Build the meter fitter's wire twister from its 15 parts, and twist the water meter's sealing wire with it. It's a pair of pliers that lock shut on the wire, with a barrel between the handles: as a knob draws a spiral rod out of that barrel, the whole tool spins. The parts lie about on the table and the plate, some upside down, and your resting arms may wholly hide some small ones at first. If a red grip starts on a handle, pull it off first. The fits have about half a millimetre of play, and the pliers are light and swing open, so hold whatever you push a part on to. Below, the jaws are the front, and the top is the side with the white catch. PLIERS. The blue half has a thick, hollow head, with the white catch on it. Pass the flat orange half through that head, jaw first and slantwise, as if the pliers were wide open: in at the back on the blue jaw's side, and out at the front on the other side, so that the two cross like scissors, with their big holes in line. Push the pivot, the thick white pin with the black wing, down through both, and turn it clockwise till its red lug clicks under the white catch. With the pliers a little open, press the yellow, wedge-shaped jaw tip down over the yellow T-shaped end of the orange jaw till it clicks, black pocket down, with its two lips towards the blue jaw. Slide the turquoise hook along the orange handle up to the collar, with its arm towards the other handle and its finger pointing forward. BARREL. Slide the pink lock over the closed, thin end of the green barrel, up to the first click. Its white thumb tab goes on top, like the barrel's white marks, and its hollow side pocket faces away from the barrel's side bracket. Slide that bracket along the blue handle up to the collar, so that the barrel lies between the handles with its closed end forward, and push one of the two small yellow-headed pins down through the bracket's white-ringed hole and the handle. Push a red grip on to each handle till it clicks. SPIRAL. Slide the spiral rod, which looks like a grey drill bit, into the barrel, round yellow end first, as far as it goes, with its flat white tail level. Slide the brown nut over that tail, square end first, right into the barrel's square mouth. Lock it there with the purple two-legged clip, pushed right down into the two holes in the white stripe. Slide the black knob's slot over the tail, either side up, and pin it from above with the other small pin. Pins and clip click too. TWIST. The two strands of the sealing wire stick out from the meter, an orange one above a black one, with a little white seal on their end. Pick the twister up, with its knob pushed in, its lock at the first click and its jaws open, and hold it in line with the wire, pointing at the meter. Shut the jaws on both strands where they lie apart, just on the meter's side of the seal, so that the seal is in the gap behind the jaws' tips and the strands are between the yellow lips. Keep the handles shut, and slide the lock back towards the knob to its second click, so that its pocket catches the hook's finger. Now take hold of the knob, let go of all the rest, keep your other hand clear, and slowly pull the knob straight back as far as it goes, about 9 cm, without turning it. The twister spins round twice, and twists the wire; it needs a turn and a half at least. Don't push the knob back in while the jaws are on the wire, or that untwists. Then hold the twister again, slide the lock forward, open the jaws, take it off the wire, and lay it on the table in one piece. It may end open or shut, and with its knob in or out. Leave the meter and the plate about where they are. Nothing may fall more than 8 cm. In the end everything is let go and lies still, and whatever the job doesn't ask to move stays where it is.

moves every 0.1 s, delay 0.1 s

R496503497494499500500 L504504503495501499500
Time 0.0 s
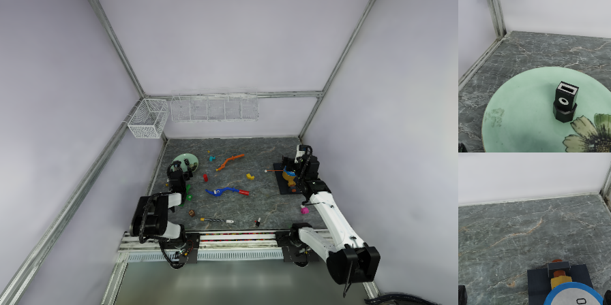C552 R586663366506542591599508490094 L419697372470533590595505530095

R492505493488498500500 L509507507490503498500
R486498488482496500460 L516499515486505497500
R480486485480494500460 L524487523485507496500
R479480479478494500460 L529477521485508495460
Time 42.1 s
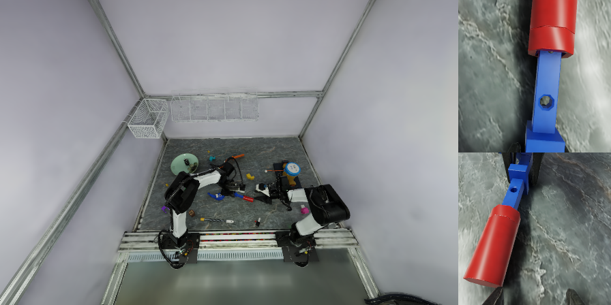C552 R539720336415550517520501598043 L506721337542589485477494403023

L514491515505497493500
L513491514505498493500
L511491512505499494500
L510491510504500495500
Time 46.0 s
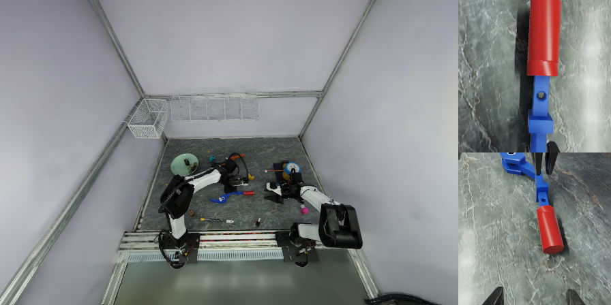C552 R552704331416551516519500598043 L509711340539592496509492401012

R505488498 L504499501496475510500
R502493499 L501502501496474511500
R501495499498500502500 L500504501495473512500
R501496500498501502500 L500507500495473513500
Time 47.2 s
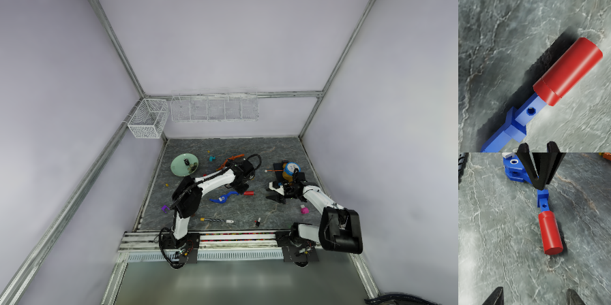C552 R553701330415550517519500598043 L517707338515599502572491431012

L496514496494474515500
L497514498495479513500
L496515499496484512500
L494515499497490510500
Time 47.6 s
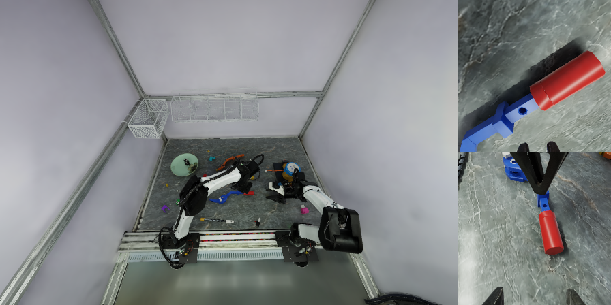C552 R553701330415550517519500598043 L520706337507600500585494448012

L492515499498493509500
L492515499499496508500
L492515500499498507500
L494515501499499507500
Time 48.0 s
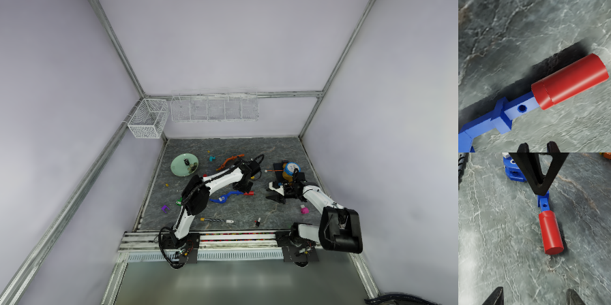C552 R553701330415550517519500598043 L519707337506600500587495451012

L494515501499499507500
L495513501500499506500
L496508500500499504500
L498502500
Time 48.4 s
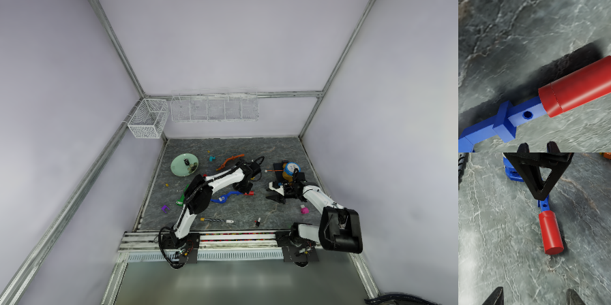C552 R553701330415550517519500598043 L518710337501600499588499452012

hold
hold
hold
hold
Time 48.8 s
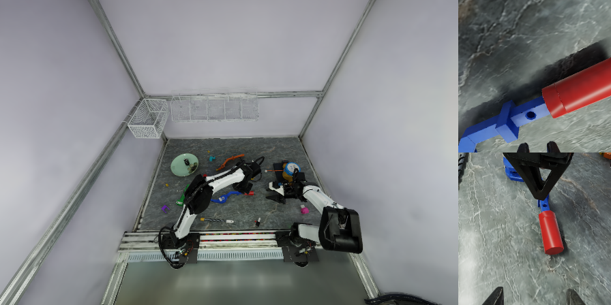C552 R553701330415550517519500598043 L518710337500600500588500453012

L500501500500496499500
L500502501500491499500
L500504502500484499500
L500505503499479499500
L499506504499476499500
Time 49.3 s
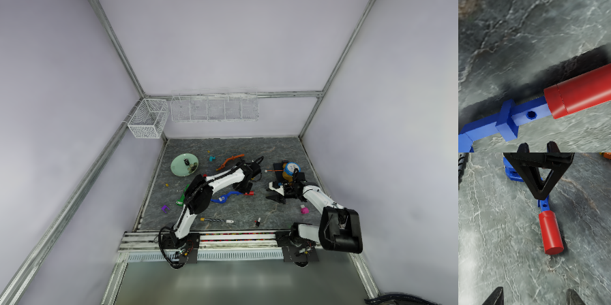C552 R553701330415550517519500598043 L518710337500600499593500463012

L499508505499475499500
L499508506499475499500
L500508506499476498500
L499510505499482499500
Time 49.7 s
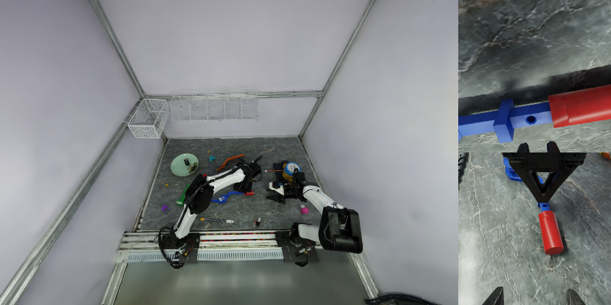C552 R553701330415550517519500598043 L518711338500600500599499484012

L499510505500487499500
L498513504499492499500
L496514503499495500500
L495513502499497500500
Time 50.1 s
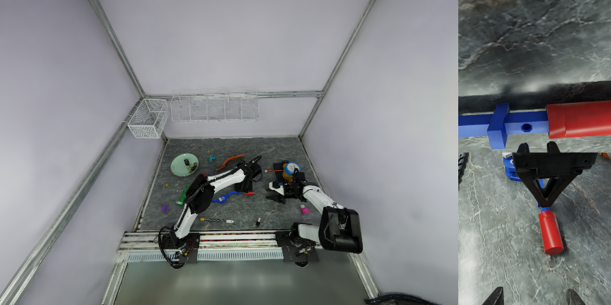C552 R553701330415550517519501598043 L519713339502600500600498493012

L495512502
L495511502
L495508502
L495507502
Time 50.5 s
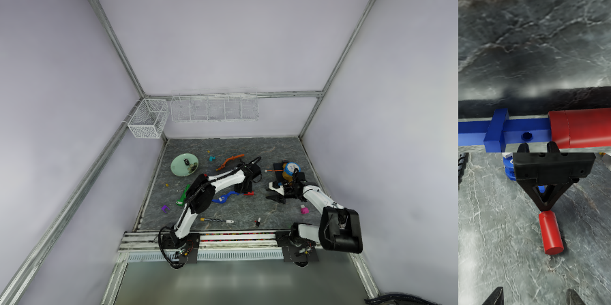C552 R553701330415550517519501598043 L519715338502600500600498494012

L495505502
L495505502
L495505502
L495505502
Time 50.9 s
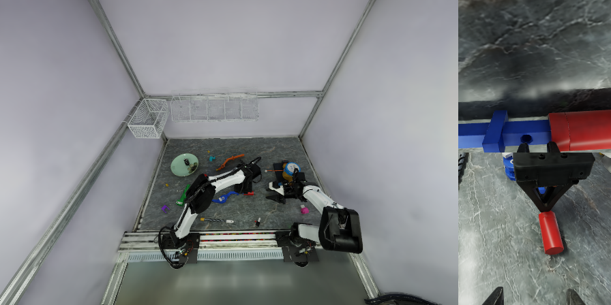C552 R553701330415550517519501598043 L519715339502600500600498494012

L496504501
L498502501
hold
hold
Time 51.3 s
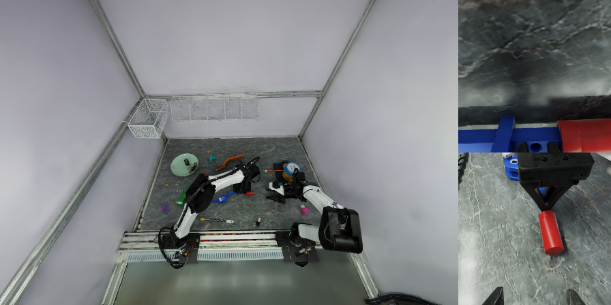C552 R553701330415550517519501598043 L518716339501600500600499495012

hold
L500500499499500500509
L500500499499500500509
L500500499499500500505
hold
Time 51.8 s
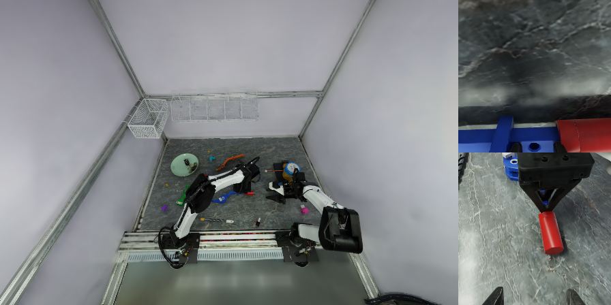C552 R553701330415550517519501598043 L518716339502600499600498495020

hold
hold
L500500500500500501508
L500500500500500501508
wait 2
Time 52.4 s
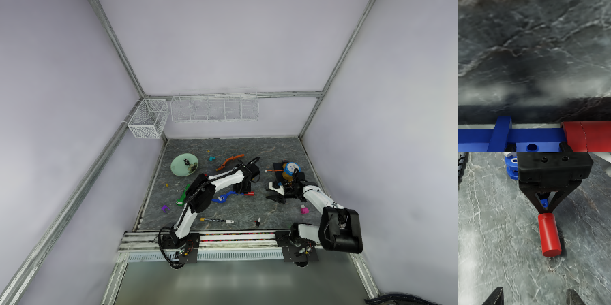C552 R553701330415550517519501598043 L518717339501600499600499495028

L500498501
hold
L500498501501500500508
L500498501501500500508
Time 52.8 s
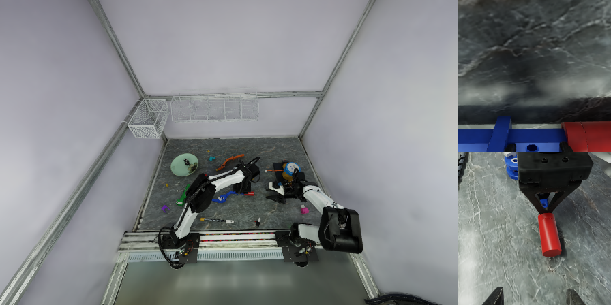C552 R553701330415550517519501598043 L518717339501600498600499495031

L500499501501500500505
hold
hold
hold
L500499501501500500513
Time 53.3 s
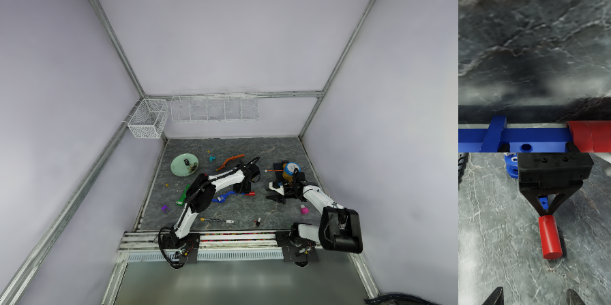C552 R553701330415550517519501598043 L518717339501600498600499495035

L500499501501500500513
L501499501500500500507
hold
hold
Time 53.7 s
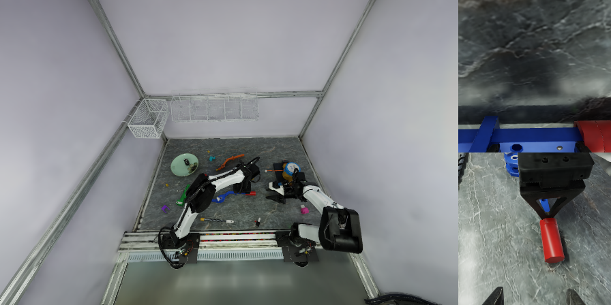C552 R553701330415550517519501598043 L518716339501600499600499495048

hold
L501500499500500499514
L500501499500500499514
L500501499500500499508
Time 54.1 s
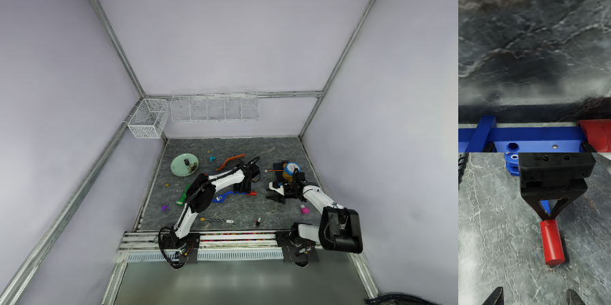C552 R553701330415550517519501598043 L518716339501600499600499496061

hold
hold
hold
L500501498499500500514
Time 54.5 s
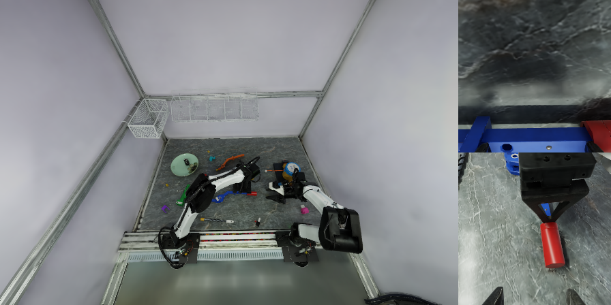C552 R553701330415550517519501598043 L518717339501600500600499496062

L500500498499500500514
L499499498499500500508
hold
hold
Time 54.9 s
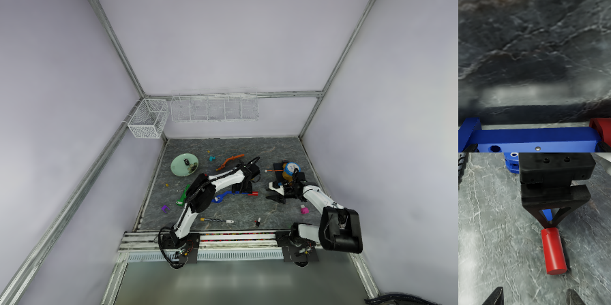C552 R553701330415550517519501598043 L518717339501600499600499496076

hold
L499499499500500500514
L499499499500500500514
L499499499500500500508
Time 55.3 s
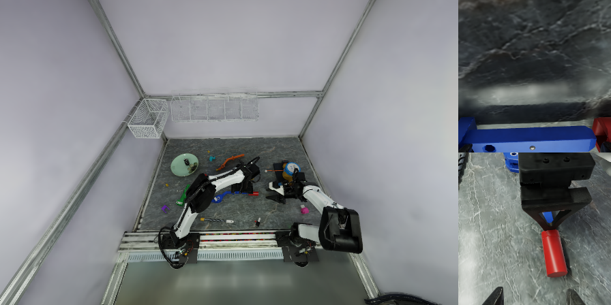C552 R553701330415550517519501598043 L518717339502600499600498496089

hold
hold
hold
hold
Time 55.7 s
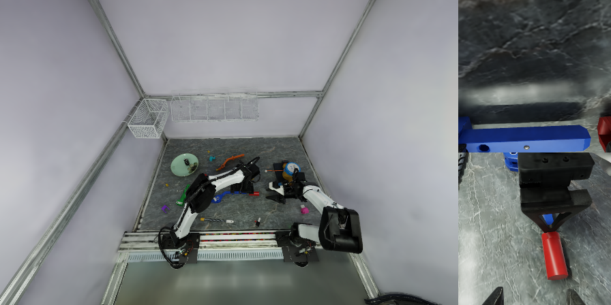C552 R553701330415550517519501598043 L518717339501600499600499496090

hold
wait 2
L499497499500500501490
L497495498499500501490
L498485501499502501494
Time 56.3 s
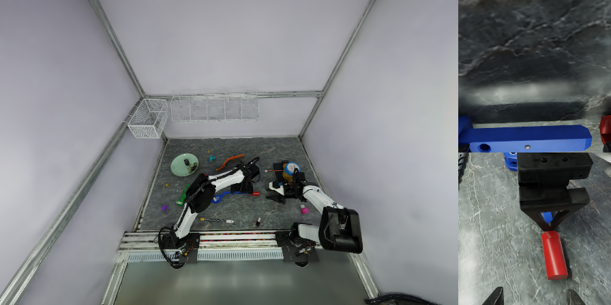C552 R553701330415550517519501598043 L517717338500600498600500496081

L499476504500503499500
L502470520503507495500
L502469534506511492500
L502473537506511492500
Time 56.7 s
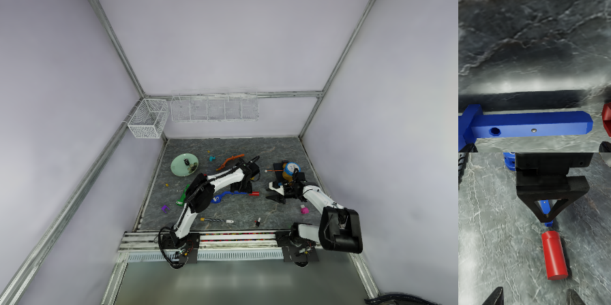C552 R553701330415550517519501598043 L516712341501600498600499492081

L500477541507513492460
L500480542508515492460
L499484544509515492476
L496488548509515493500
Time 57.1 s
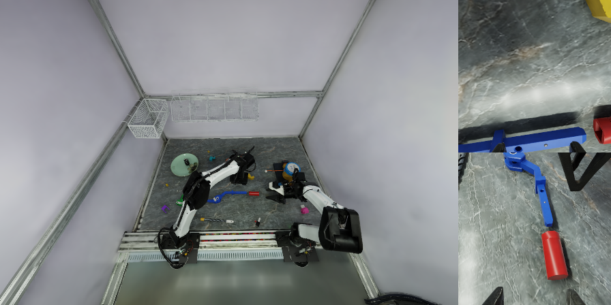C552 R553701330415550517519501598043 L513707352507600503598493482039

L496490550510515493500
L497493551510516494500
L495500551510516495500
L494506551510516497500
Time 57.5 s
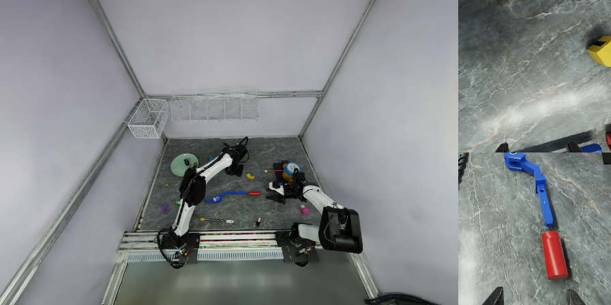C552 R553701330415550517519501598043 L508702366513599510595490471038

L493508549510515497500
L492508550511515497500
L490508551511514497500
L490507551511514497500
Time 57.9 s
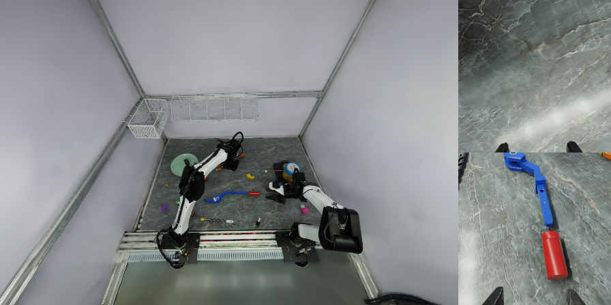C552 R553701330415550517519501598043 L502704377515598513592492461038

L489508549511513498500
L490509544510512498500
L493509539510511499500
L496507536509510498500
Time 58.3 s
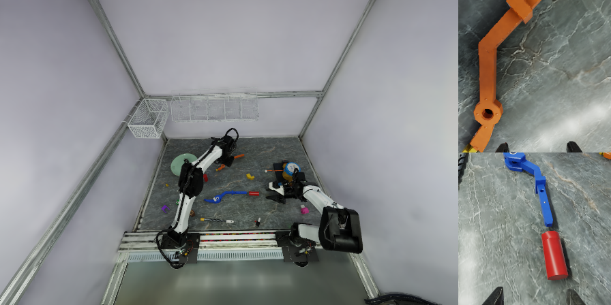C552 R553701330415550517519501598043 L495707387516597517588494453038

L498506532509509498500
L499505529508507498500
L500504526507505498500
L501505524506504498500
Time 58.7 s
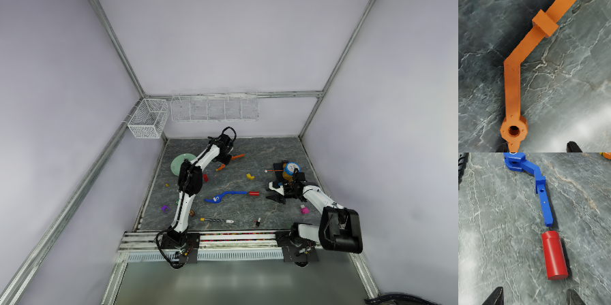C552 R553701330415550517519501598043 L492708391516597520585496448038

L501505523506503498500
L501505523505503498500
L500505523506502498500
L501505522505502498500
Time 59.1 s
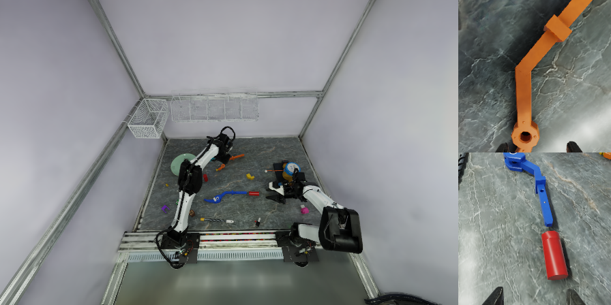C552 R553701330415550517519501598043 L491709394516596521585497447038

L502505518505502498500
L504505517504502498500
L505504516504502498500
L505504516504502498500
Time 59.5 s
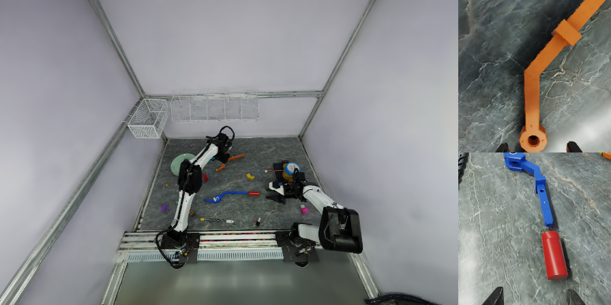C552 R553701330415550517519501598043 L490709395516596521585497447038

L505503515504502498500
L505503515504502497500
L504503513504501498500
L503501509503501498500
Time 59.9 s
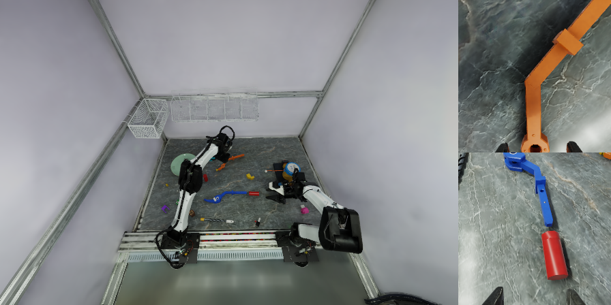C552 R553701330415550517519501598043 L491710397518596523584497446038

L503499506
L502498504
L501498502
hold
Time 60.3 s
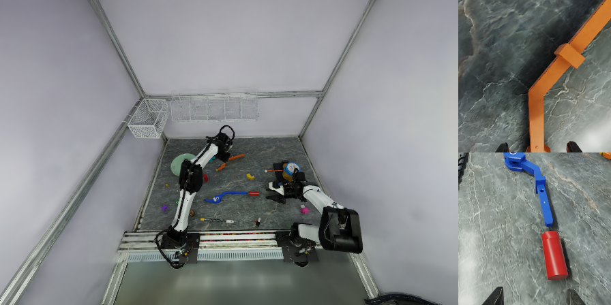C552 R553701330415550517519501598043 L491710399519595525583497445038

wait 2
L500505501
L502510503
L503515505
L503517505
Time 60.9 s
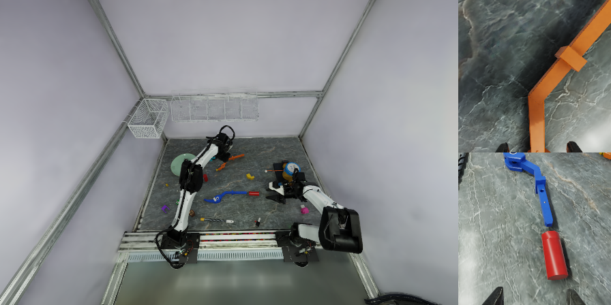C552 R553701330415550517519501598043 L492712399519595524583497445038

L503515505
L502509504
L502507503
L502507502
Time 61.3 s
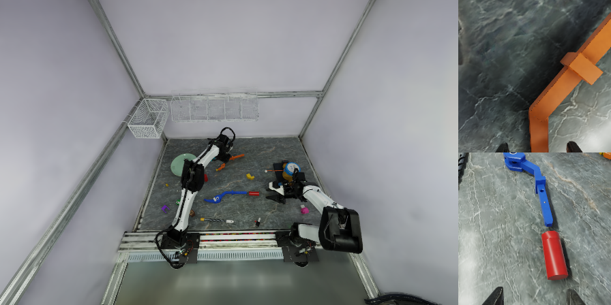C552 R553701330415550517519501598043 L492716401519595524583497445038

L502509501
L502510500
L501511499
L501512498
